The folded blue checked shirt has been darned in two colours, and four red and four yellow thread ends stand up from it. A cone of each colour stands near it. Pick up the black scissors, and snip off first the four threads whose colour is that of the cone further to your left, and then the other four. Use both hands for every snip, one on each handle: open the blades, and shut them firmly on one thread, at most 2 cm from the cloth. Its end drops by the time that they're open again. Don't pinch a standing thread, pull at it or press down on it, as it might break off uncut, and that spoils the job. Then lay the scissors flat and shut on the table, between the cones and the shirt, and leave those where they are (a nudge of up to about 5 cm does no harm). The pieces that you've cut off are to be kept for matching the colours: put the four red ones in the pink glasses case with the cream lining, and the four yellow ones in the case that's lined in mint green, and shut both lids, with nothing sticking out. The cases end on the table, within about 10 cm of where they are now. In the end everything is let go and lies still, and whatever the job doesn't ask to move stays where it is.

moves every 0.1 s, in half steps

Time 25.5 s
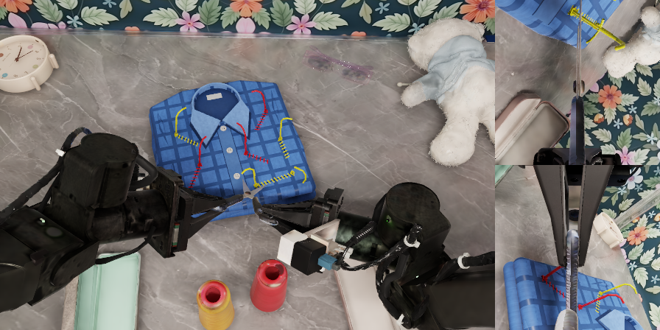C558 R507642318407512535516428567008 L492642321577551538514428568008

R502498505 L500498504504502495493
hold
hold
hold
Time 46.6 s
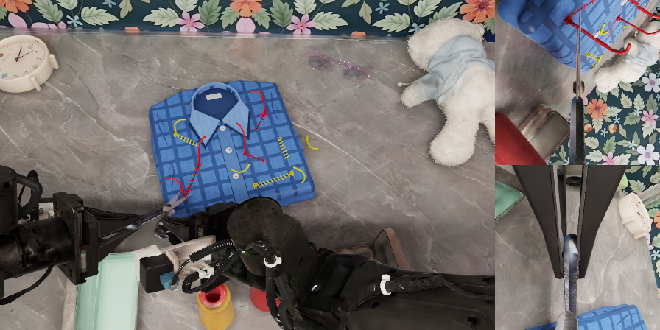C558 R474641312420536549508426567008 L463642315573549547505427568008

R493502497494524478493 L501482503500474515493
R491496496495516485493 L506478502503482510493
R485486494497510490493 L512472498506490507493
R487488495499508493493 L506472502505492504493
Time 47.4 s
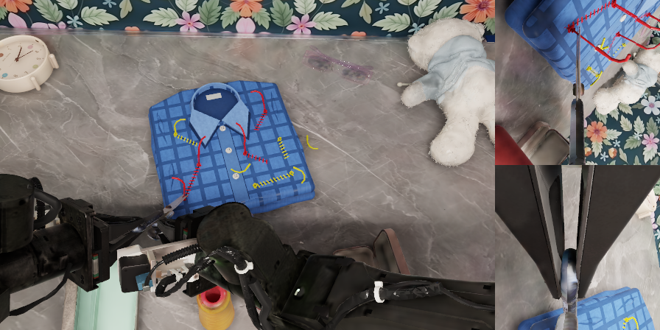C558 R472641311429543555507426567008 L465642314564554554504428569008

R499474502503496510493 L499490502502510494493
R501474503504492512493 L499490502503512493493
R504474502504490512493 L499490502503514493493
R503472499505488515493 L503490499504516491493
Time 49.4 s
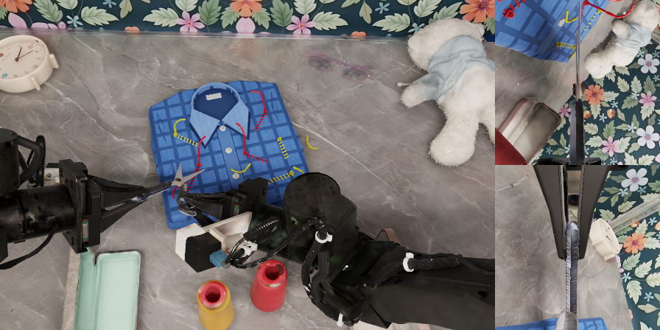C558 R482636319411518543514422561008 L466636323578545544510422562008

R516534535511496509493 L517528548514502502493
R511530531507498505493 L513526538511502500493
R510526528 L510522532506502500493
R510516523504498502493 L508512523
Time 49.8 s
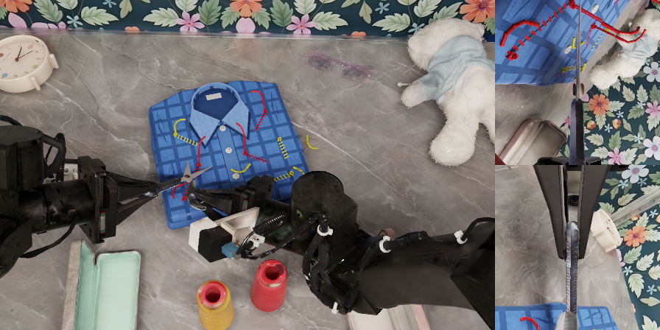C558 R484643324411516543515422561008 L468643328578546543511422562008

R508510518 L507508516504502500493
R504500512 L504498510
R501498509 L504494506
R500494506 L503492503
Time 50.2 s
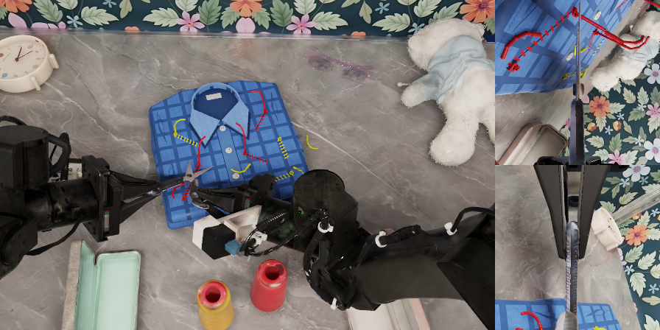C558 R484645325411516542515422561008 L468645329578546543511422562008

R500494504 L503492503
R500494504 L503492503
R502494505 L503492503
R500494504 L503492503
R499496502 L501494503
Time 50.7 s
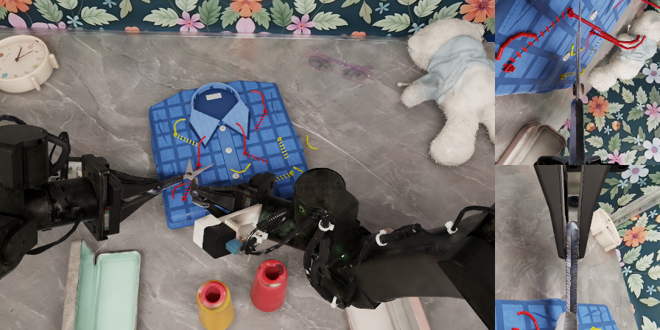C558 R484644326411516542514421560008 L468644329578545544511422561008

L501496503
hold
hold
hold
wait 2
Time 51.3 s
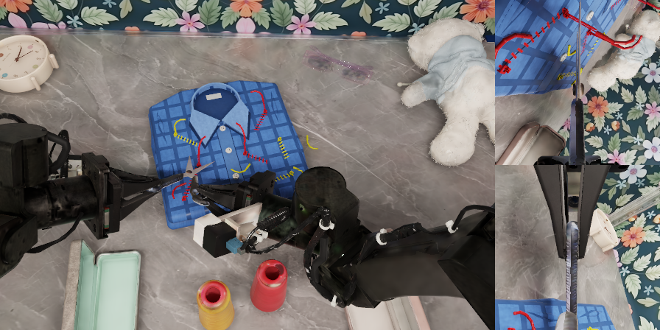C558 R484644326411515542515421559008 L468644330578545544511421560008

hold
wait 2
R500508500496514490493 L493504501500480511493
R496516498492524482493 L487508505502458522493
R493512497490532477493 L491508496500452526493
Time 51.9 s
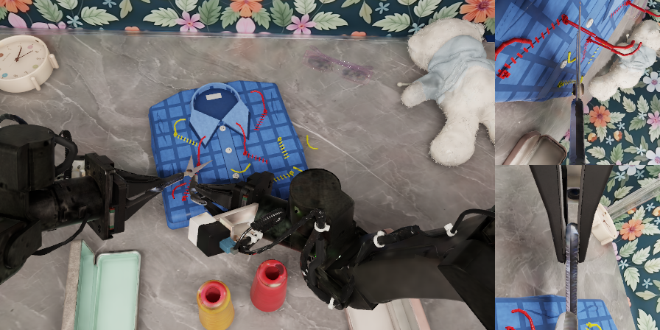C558 R483644326414518547516421559008 L470644330572549549512421560008

R490508492490534472493 L492506488501454524493
R493504491491528475493 L493504491501462518493
R493504491493524480493 L496504494501470513493
R492498488495516487493 L502498494501478507493
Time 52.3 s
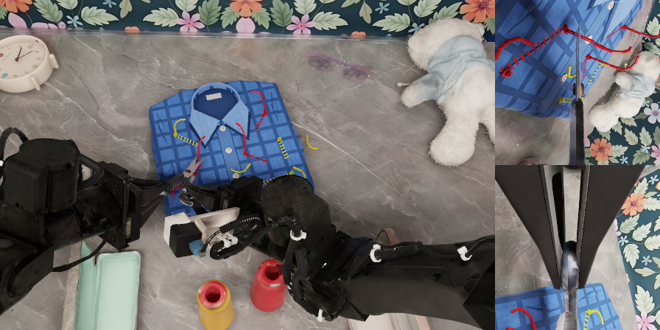C558 R480643326421525556516420558008 L472643328561554559512421560008

R489490485497510490493 L509490493503486503493
R491488485499504493493 L505486493502490501493
R492488488 L502486496503492499493
R491486490 L501486498503494497493
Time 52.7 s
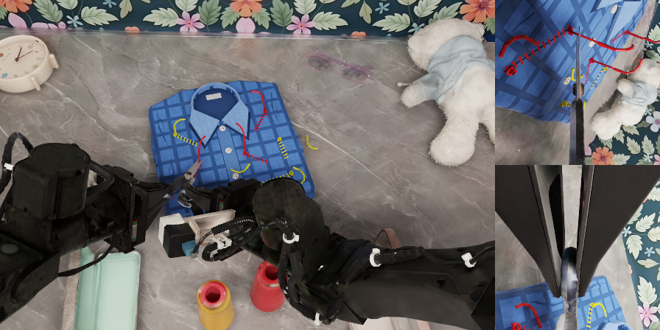C558 R480644325424529559516421559008 L473644328557555561512421560008

R489488489 L501486498503494497493
R497496490501496498493 L496494498502500496493
R503504493502492501493 L494502500500504494493
R505504493501490503493 L492504499499508493493
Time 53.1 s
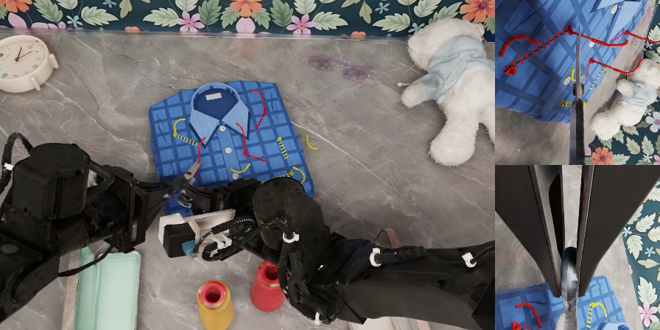C558 R480644325424529559516421559008 L473644328557555561512421560008

R506506492501488503493 L493508495499510493493
R503506486502486505493 L496508494499512491493
R504506484501486507493 L497508492499516491493
R505502483504480510493 L499504493499522487493
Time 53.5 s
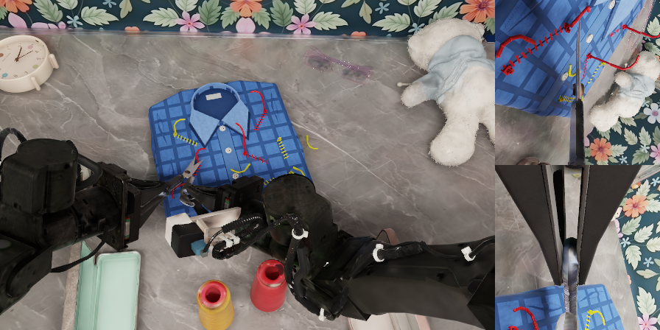C558 R481643325420525554515421559008 L471643328561553558512421560008

R506498481505474515493 L500500494501528483493
R515510489503476514493 L492502503501526483493
R522522494500480511493 L484504513499522482493
R512508481499484508493 L486498498499516487493
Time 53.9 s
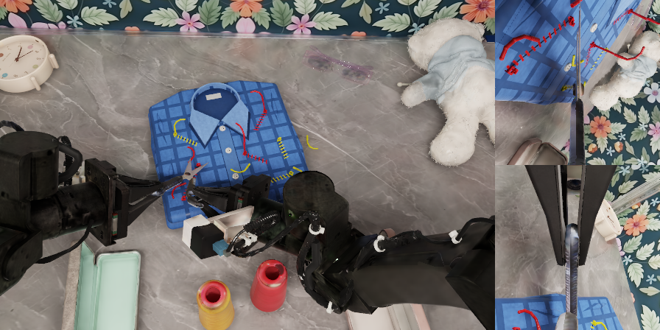C558 R483644325414520547515421560008 L469644328570550551512422561008

R502494468498490504493 L488488482497512492493
R501480455496494500493 L488470467498506495493
R502470447494494498493 L485456457495504496493
R523448460498500499493 L507434466500510494493
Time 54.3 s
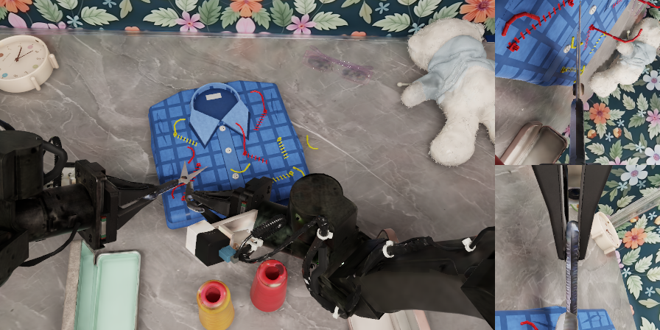C558 R483640321411516543515421560008 L468639325574548547512422561008

R540438477502506501493 L528424479505514493493
R559460498500510500493 L556448512504514495493
R568484513500510500493 L569474537506512496493
R566510523499508502493 L572508551504512495493
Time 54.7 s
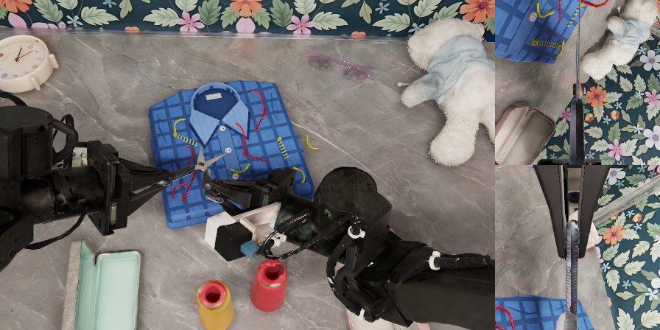C558 R491633323413514548519420557008 L476632327578546543515420558008

R560522527503506503493 L569526552504512495493
R543528526503502503493 L550534546504508495493
R528532527 L534538544503504497493
R517532527501498503494 L519536538
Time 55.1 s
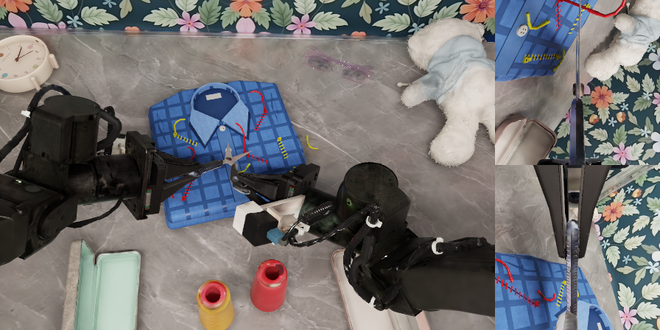C558 R499640329415515551520421557008 L484639334580546539517421559008

R514530525502500501493 L512534535501500498493
R508520516 L506522526
R505514513500500500493 L502516520500500500493
R503504508 L501506513
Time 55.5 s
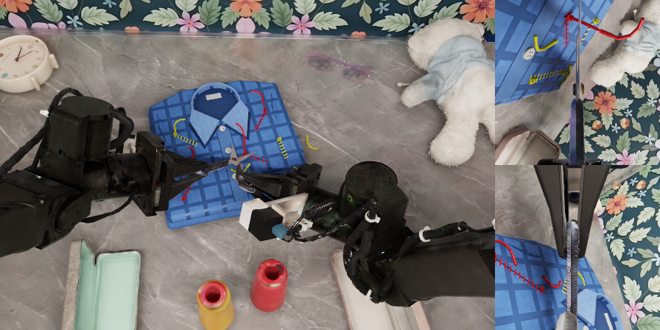C558 R500644332415515551521421558008 L485644337580547538518422559008

R502500505 L500502511
L498502506
L498504504
L498506504
L498506504
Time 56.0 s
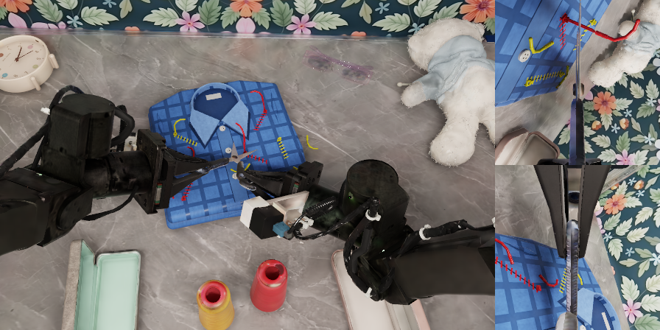C558 R501644332415515551521421558008 L485643337580547538518421559008

L498504504
L499504502
hold
hold
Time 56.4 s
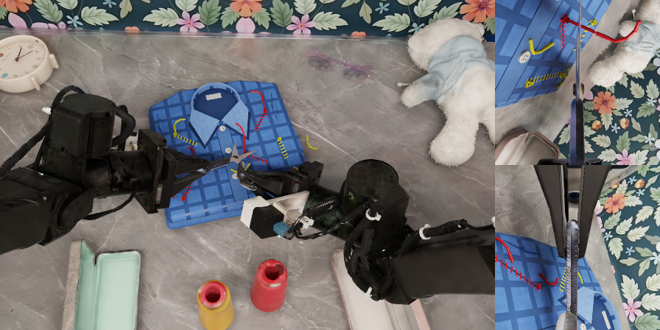C558 R501644333416515551521421558008 L486644338580547538518421559008

hold
R498510499495516487494 L492506499501486507493
R497520501488534476493 L486512497502470516493
R492514499488540471494 L490508492502464520493
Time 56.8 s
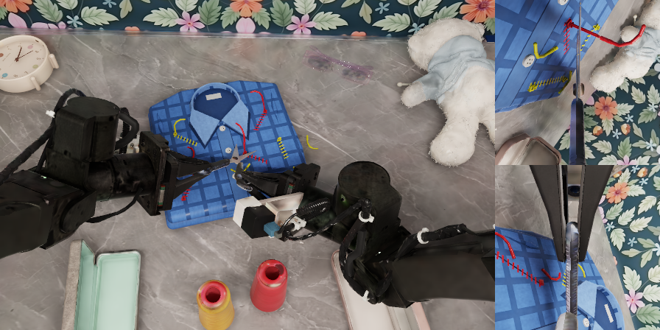C558 R500645333418518555521421558008 L486644337578548540518422559008

R491502496489538474493 L492500488505460524493
R490498498491530479493 L493500491502464520493
R491496496492524484493 L493500491502470516493
R488490493496514490493 L497494490502478512493
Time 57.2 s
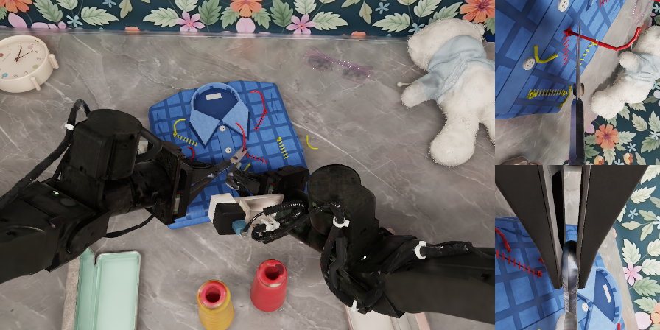C558 R497644332430528565521421557008 L488644336567553551518421559008

R485484489499508493493 L503488488503484508493
R487484488 L500490489502490505493
R487486490 L497490492503492503493
R486486492 L497490492501492503493
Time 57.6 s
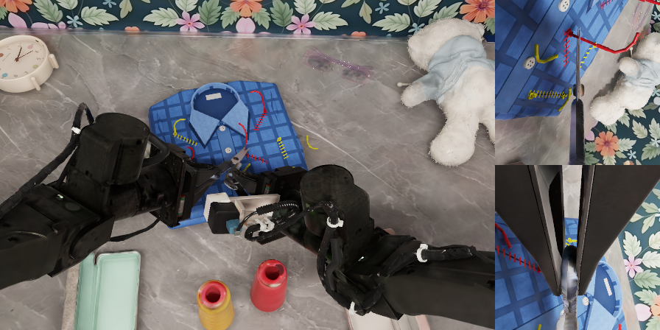C558 R496644332433531568521421557008 L489644335564555554518421559008

R486486492 L497490492501492503493
R492494493501496503493 L492498494500498500493
R499502493501492503493 L486506497498502499493
R499502491502490505493 L486508497497504497493
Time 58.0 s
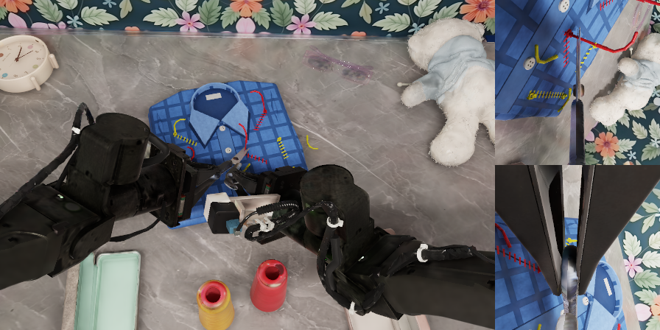C558 R496644332433531568521421557008 L489644335564555554518421559008

R499502491502488505493 L488508493497508497493
R501502487503486508493 L490508492498510495493
R501500487505484509493 L493508491496514494493
R501496483507478514493 L497502492498520488493
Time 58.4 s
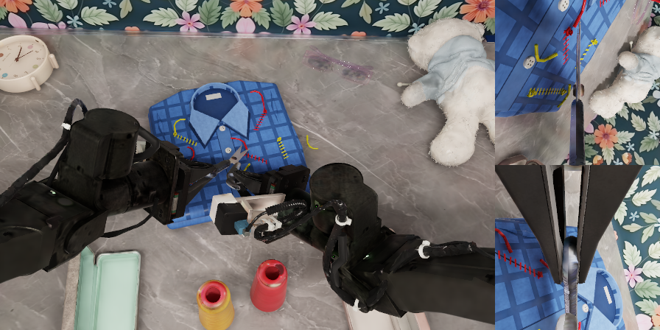C558 R497644332428528564521421558008 L488643336568553550518421559008

R499490480508472516493 L498496495500526485493
R510502487507474516493 L490498503500524485493
R518514492504480512493 L483502510497520486493
R508504481503484510493 L482498497497514490493
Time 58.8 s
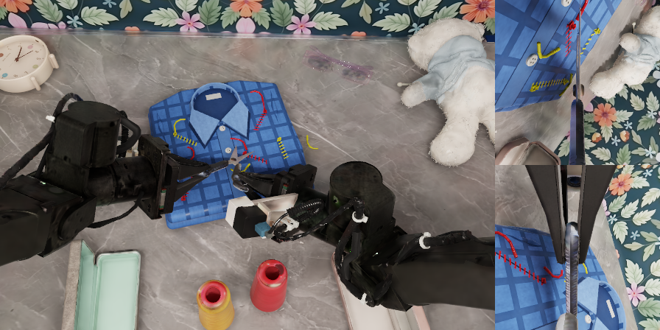C558 R499645332420521556520421558008 L486644337577549542517422560008

R498492469500488506493 L484492481497510497493
R491474458502488505493 L486474471499504497493
R493460449505486504493 L487460462502500496493
R501458460514474503493 L498450484511488494493
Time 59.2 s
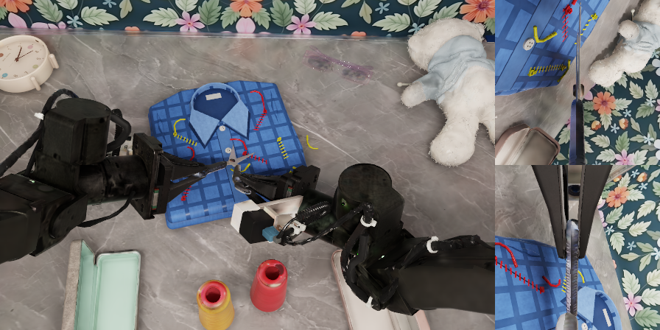C558 R499642330418519554520421558008 L485642335579547540517421559008

R512466475521462502493 L511450511521478491493
R537492511524456499493 L536468549527468487493
R550508536530452495493 L552478580534462486493
R549528559524462495493 L556506584529468488493
